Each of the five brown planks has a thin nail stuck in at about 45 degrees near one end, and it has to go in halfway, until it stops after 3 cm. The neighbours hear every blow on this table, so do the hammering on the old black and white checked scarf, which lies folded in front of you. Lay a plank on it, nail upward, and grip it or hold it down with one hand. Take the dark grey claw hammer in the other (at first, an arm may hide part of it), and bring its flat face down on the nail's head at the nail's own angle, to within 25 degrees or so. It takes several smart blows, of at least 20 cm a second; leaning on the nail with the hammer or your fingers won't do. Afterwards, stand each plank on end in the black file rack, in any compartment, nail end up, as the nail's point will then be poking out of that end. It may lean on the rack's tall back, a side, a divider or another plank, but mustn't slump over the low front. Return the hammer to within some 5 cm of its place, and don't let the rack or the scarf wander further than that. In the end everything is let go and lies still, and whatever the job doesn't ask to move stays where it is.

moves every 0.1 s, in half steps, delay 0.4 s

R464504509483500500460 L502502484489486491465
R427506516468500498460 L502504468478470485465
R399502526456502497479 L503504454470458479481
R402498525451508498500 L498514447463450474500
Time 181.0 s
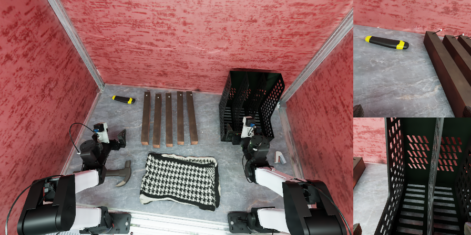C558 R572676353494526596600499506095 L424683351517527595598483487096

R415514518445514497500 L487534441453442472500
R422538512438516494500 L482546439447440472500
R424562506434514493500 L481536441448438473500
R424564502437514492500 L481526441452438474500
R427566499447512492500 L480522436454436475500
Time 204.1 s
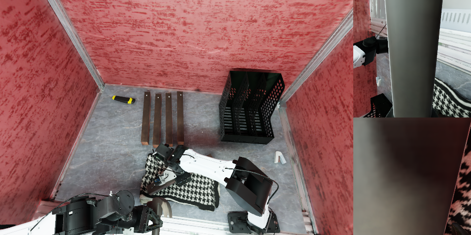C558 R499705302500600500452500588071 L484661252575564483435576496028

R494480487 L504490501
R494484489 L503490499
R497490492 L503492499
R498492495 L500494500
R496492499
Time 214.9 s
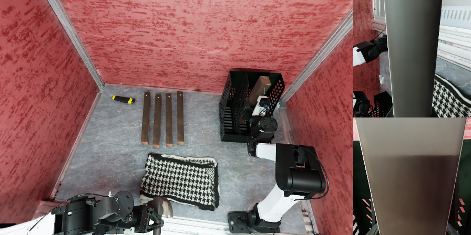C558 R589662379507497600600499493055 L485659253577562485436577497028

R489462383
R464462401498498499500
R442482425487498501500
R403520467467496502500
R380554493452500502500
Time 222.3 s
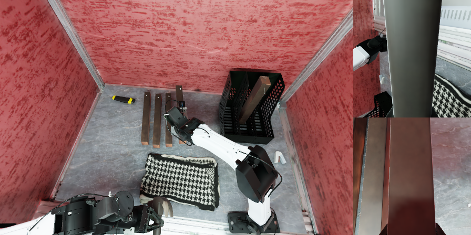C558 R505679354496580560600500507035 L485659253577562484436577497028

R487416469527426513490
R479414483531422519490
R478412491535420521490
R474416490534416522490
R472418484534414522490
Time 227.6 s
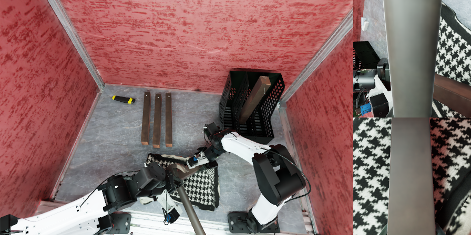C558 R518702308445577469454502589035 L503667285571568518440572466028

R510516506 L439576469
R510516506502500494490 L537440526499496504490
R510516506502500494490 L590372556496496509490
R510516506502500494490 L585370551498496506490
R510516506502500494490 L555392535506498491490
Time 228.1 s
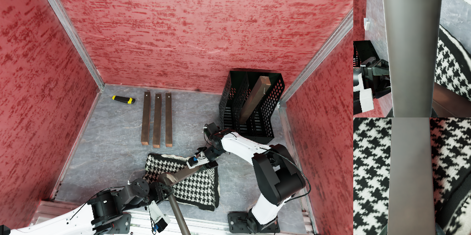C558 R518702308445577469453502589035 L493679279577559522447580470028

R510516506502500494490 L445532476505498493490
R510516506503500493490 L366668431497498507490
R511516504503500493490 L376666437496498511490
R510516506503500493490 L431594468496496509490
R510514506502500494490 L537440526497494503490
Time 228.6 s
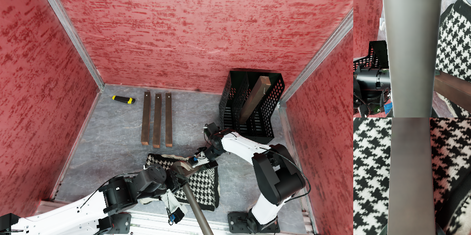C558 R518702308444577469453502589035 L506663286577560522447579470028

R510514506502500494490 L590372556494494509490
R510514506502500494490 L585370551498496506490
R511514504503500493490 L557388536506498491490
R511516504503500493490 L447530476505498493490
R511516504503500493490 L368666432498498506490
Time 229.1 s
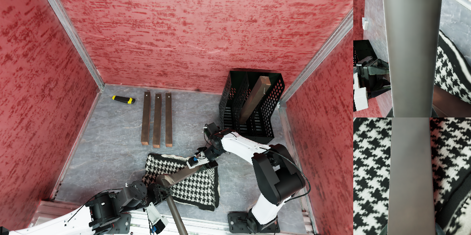C558 R518702308444577469453502588035 L493680279575563520444576468028

R511514504503500493490 L377666435496498511490
R510514506503500493490 L431596468496498511490
R515516506503500493490 L510488513493494512490
R515516506504500491490 L545448533491494516490
R515514506504500491490 L500418526492496514490
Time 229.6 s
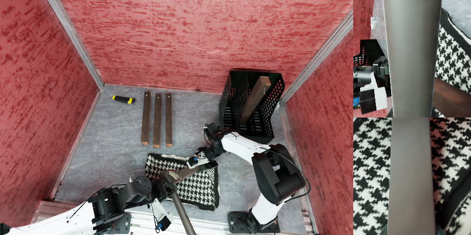C558 R518702308444577469453502588035 L493677279578558522449581471028

R515514506504500491490 L450388517
R515516506504500491490 L396382501504498495490
R515516506504502491490 L374402482
R513514505504500491490 L408452472496510511490
R515516506504500491490 L450490465492514514490
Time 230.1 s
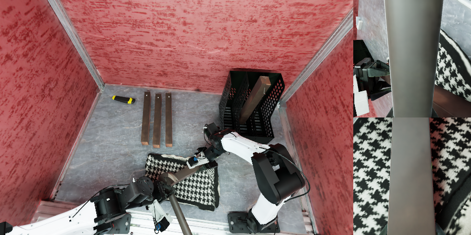C558 R518702308443576469453501588035 L493676281574564521444576466028

R515514506504502491490 L483512463490518513490
R515514506504502491490 L494512467492516510490
R513514505504500491490 L497500480497512503490
R513514505504500491490 L500492485500508500490
R515514506504502491490 L500488489501506498490
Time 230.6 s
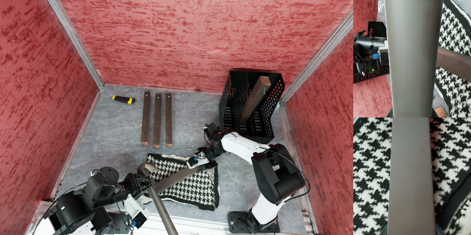C558 R518702308443576469453501588035 L476659283575559528450580466028

R515514506504502491490 L500486494
R513514505504502491490 L501486498
R513514505504500491490 L502490501
R515514506504500491490 L500496500
R515514506504502491490
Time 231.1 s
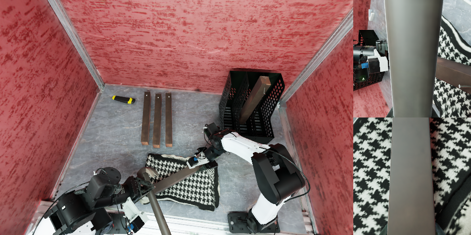C558 R518702308443576469453501588035 L476662280574563522445576466028

R513514505504502491490
R513514505504500491490
R514514508504500491490
R513506505504500491538
R513498505504502491538
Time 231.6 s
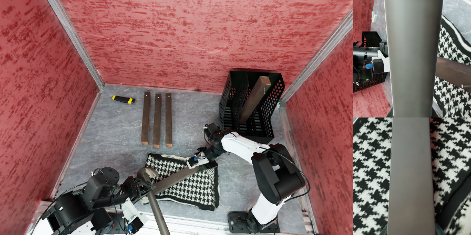C558 R518702308443576469453501588035 L476660280575562522446578468028

R498494499508502480532 L510500474499514502490
R478480485510502476500 L521500448500528500490
R456470476515502467500 L527498427500538500490
R442460472520504461500 L527498422500540500490
R440456478526508457500 L525498422500540500490
R441458485529512456500 L526498424499540502490
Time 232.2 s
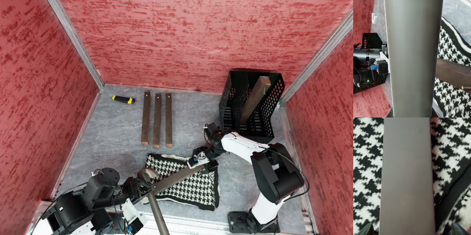C558 R519705309449581471453501588071 L477660278576562519445578470028

R448466485528516453500 L527496427499540502490
R451474482528516453500 L529496428500538500490
R462486482522518455500 L523496453501526498490
R473496481520518456500 L515492478501512496490
R486494486515518463500 L511490500
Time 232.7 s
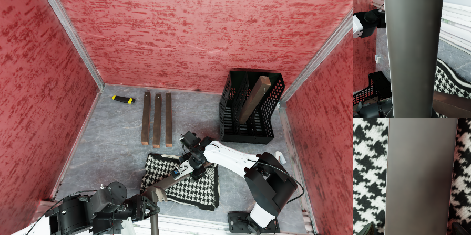C558 R507704302472594481447501585071 L482660260578562495438577488028

R491486490513514473500 L510490506502498494490
R500480496509512484500 L510490508504498495490
R504478495504510491500 L510490508504498495490
R504476495502508494500 L508492507
R500476496501508498500 L506496507
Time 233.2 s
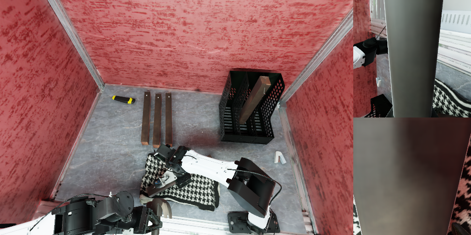C558 R497706299496600496449502586071 L484661252575564482435576497028

R498476495500506500500 L502498505
R496476494
R496478494
R496482494
R498486495
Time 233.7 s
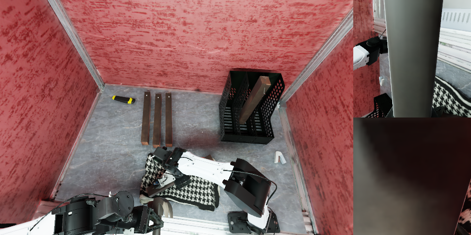C558 R498706299502600499452502588071 L485659252577562483437577497028

R498490499
R497490501
R495490502
R495490502
R495492502
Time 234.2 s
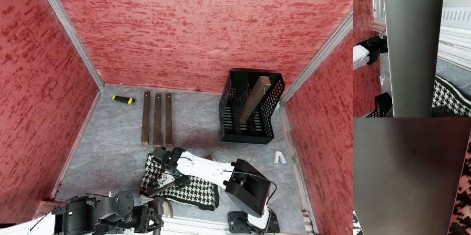C558 R498704298503600498454503589071 L485659253577562484437577498028

R497494501
hold
hold
hold
hold
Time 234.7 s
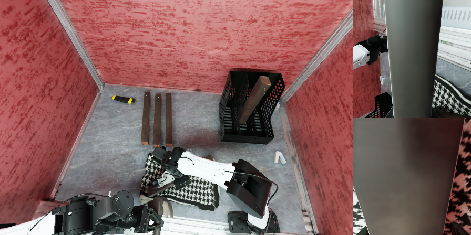C558 R498703298502600499454502589071 L485659253577562484437577498028

R500502500500500500460
R500502500500500500460
R500502500500500500460
R497502501500500500466
R497502501500500500466
R497502501500500500466
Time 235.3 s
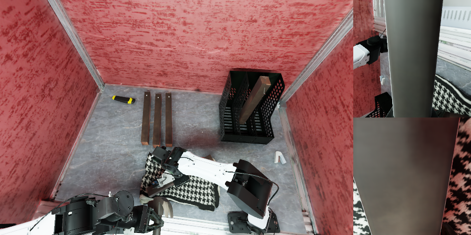C558 R498703298502600499454502589044 L485659253577562484437577498028

R497454501505508509490
R497404503511516515490
R497358503516524524490
R497326503519528527490
R508332507522532531490
R523356512521536528490
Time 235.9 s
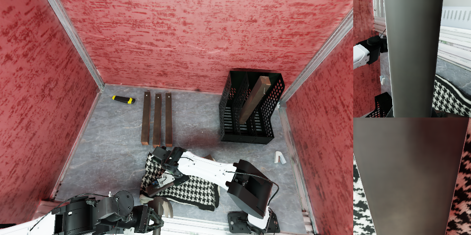C558 R498702298501600499455501589035 L485659253577562484437577498028

R551394518523542529490
R563414530525546534490
R573426543529552540490
R571428554534554544490
R559426563539554548490
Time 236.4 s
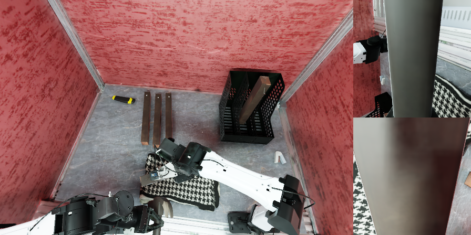C558 R498672299481598512471483594035 L485659253577562484437577498028

R551422566540552551490
R550420568543552554490
R550418570544552557490
R551418570544554557490
R550414574546554557490
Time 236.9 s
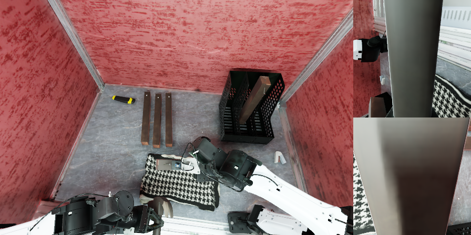C558 R516660302468589532505467594035 L485659253577562484437577498028

R547412575548554558490
R550412574550554559490
R553410573551554560490
R555406572553554560490
R558404571555554561490
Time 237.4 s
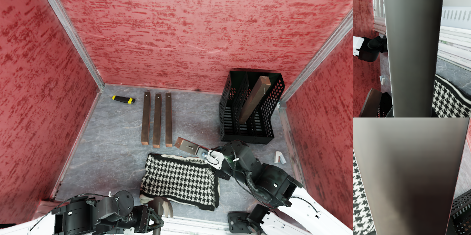C558 R531652309462572558543458580035 L485659253577562484437577498028

R560402570557556562490
R563400568559556563490
R566394566561556563490
R570390561564556565490
R576384557566558566490
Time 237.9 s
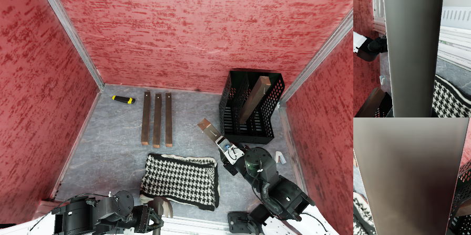C558 R544649316469551580574460554035 L485659253577562484437577498028

R578382553568558566490
R582380548568558566490
R561388535559544552490
R541400521549528539490
R522410509541516527490
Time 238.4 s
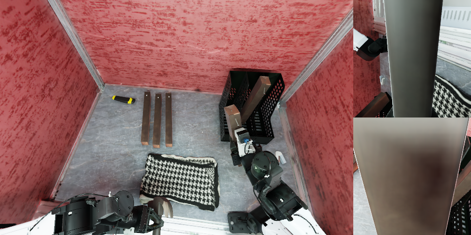C558 R556646325488529595595475520035 L485659253577562484437577498028

R517420505537512521490
R516430504532510517490
R514434503530510516490
R511438504529508514490
R507446503525506512490
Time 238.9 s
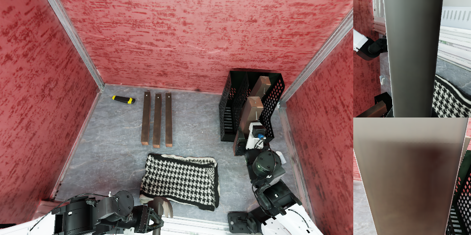C558 R563640330503514599600490499035 L485659253577562484437577498028

R504454501520502508490
R500464500517500507490
R497474501511498504490
R497482501507498503490
R497490501
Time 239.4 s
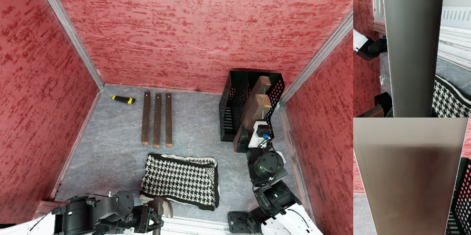C558 R565636330507506600600495494035 L485659253577562484437577498028

R497496501
R496500500
R496502500
hold
R501500535
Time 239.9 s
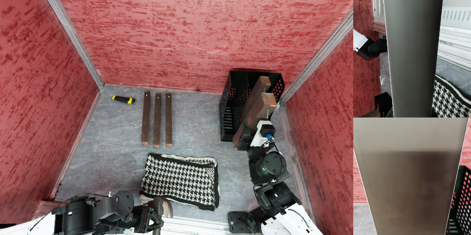C558 R565632330507500600600498493035 L485659253577562484437577498028

R504498571
R506490597
R500478608503496503490
R495460604509492506490
R496438600517492507490
R497452598519494506490
R498480596517494505490
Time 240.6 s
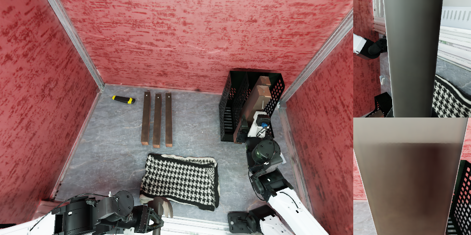C558 R568638342511508599599495490035 L485659253577562484437577498028

R499506594514494503490
R501514595512496503490
R500508591516496504490
R499498588518496503490
R498506564520496504490
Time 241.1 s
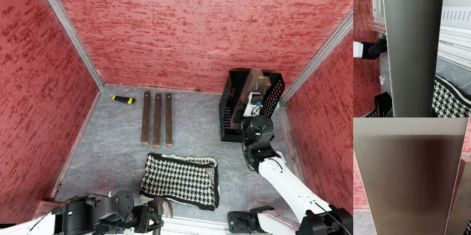C558 R569641363509509599600496491035 L485659253577562484437577498028

R499520540518498503490
R497532518516498502490
R499542508514500503490
R500540500512500503490
R501534498510500502490
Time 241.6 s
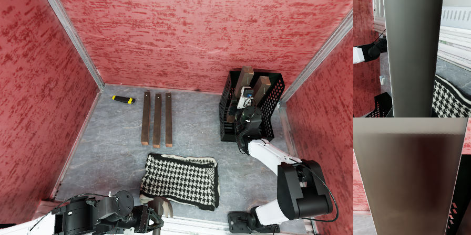C558 R569654379508510599600497493035 L485659253577562484437577498028

R499522497510500502490
R499514497510500502490
R499514497
R500512496
R500512496
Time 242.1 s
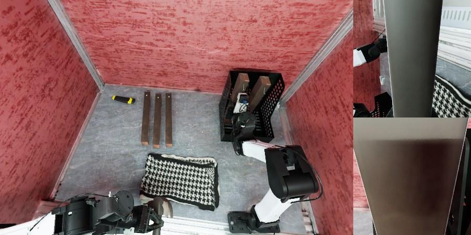C558 R569664381507506600600498493035 L485659253577562484437577498028

R500512496
R499512497
R499512497
R499512497
R499510497
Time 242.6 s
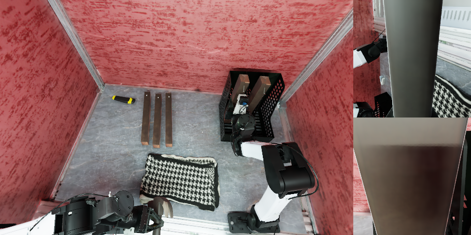C558 R569664381507502600600499493035 L485659253577562484437577498028

R499510497
R498510499
R500510500
R500510500
R500510500
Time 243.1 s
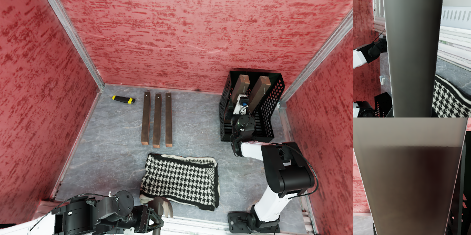C558 R569664381507501600600499493035 L485659253577562484437577498028

R500510500
R502510501
R502510501496500500517
R500510500496500500517
R500510500496500500516
R500512500
R500512500
R500512500
R500512500
R497504464
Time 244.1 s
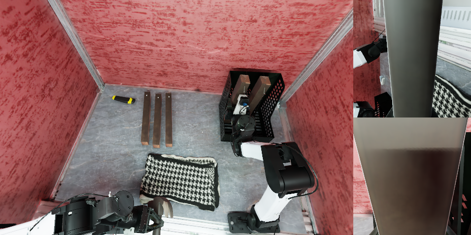C558 R569664381507501600600500493051 L485659253577562484437577498028

R494496429
R493478389
R486448374506500500500
R454450400499500502505
R427478430485500500505
R389518470463498500500
R376552493447502498500
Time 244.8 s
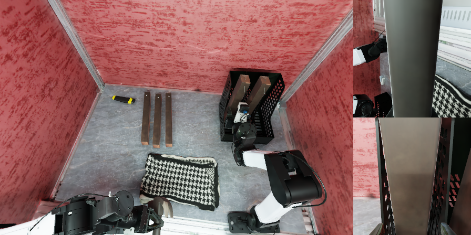C558 R568667369506507600600498494051 L485659253577562484437577498028

R370558508441504498500
R369566510437506496500
R374586503432506492500
R375592499428506491500
R379590495430506491500
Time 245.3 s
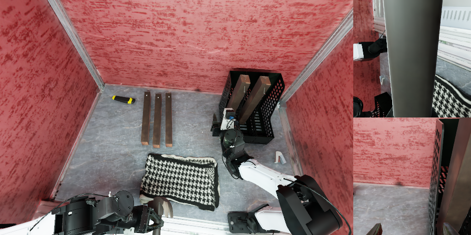C558 R546662359498518598600500502055 L485659253577562484437577498028

R381584491433506490500
R391586486439504491500
R399590483441502491500
R407594480445500493500
R411594479447500492500
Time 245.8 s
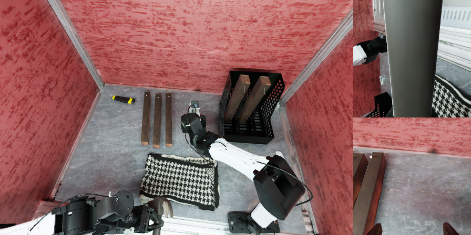C558 R513672363495552585600501505055 L485659253577562484437577498028

R447568476462500493500
R483544474473500493500
R510522474483502493500
R508506486491502496500
R504498495
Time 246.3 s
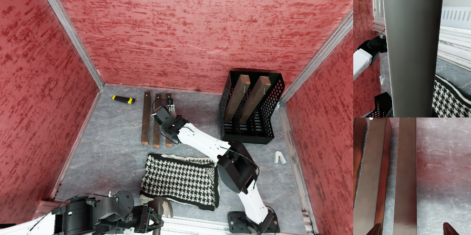C558 R488686365495574567600501506055 L485659253577562484437577498028

R501496496
hold
hold
R503504499
hold
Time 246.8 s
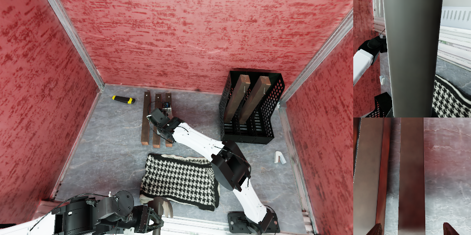C558 R487690361497580560600499505055 L485659253577562484437577498028

hold
hold
R497524501
R495544502
R495562502
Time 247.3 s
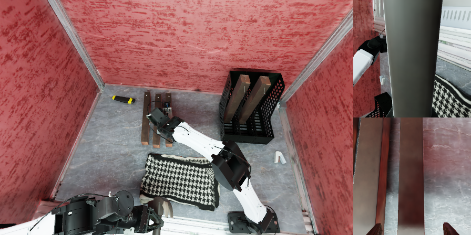C558 R488690361498581559600499505055 L485659253577562484437577498028

R500576500
R503572499
R499562502
R495544502
R494536504
R497524501
R499518502
